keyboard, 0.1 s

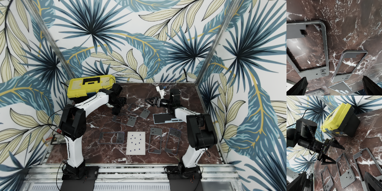R 39 695 512, -93 18 33, 34 76 55, 93. L -147 802 508, 30 94 15, 26 -23 94, 93. Camera 878, 0 78 62, 100 0 0

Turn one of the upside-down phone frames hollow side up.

R> a7 r1 w5 q2 j1 L> f7 s1 k1
